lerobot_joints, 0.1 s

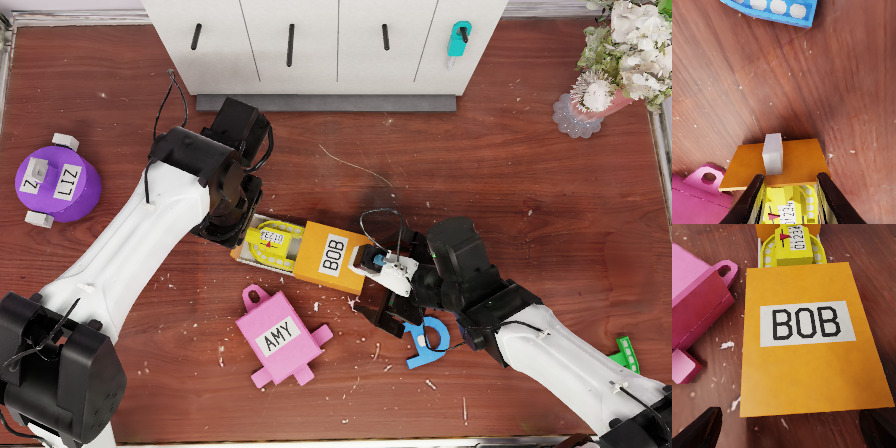R joints 30 93 38 3 -30 -31, 279 -61 42, 24 69 -68, 93 -36 -3, 95. L joints -25 119 97 -66 0 -93, 364 138 66, 0 -1 -100, 93 -38 1, 36. Camera 159 2 859, 24 -1 -97, -2 -100 1
{"right_j1.pos": 29.8, "right_j2.pos": 93.1, "right_j3.pos": 38.3, "right_j4.pos": 3.4, "right_j5.pos": -29.8, "right_j6.pos": -30.6, "right_grip.pos": 99, "left_j1.pos": -24.5, "left_j2.pos": 119.1, "left_j3.pos": 96.5, "left_j4.pos": -66.3, "left_j5.pos": 0.1, "left_j6.pos": -92.6, "left_grip.pos": 38}

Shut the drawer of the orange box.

{"right_j1.pos": 30.8, "right_j2.pos": 94.7, "right_j3.pos": 38.9, "right_j4.pos": 6.1, "right_j5.pos": -28.6, "right_j6.pos": -29.8, "right_grip.pos": 100, "left_j1.pos": -24.5, "left_j2.pos": 120.8, "left_j3.pos": 94.9, "left_j4.pos": -63.8, "left_j5.pos": 0.1, "left_j6.pos": -92.4, "left_grip.pos": 37}
